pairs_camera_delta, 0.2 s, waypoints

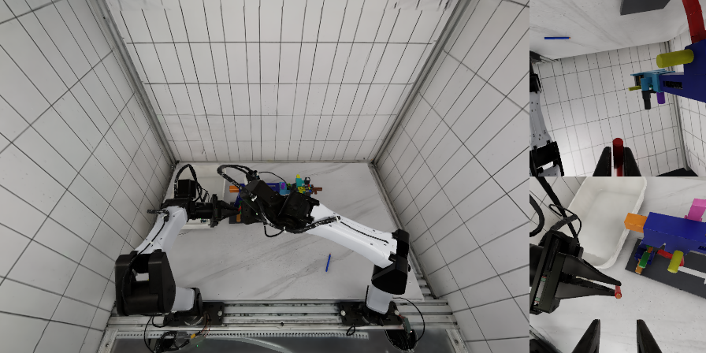R -54 99 701, -47 3 88, 87 -16 46, 27. L -104 126 779, 92 8 38, -13 -86 50, 6. Camera 893, 0 -65 -76

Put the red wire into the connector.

R: position x=+2 y=-6 z=-10 rotation rx=+3.0 ry=-5.2 rz=-4.6 grip=-1 | L: position x=+0 y=+0 z=+0 rotation rx=+0.0 ry=+0.0 rz=+0.1 grip=-6
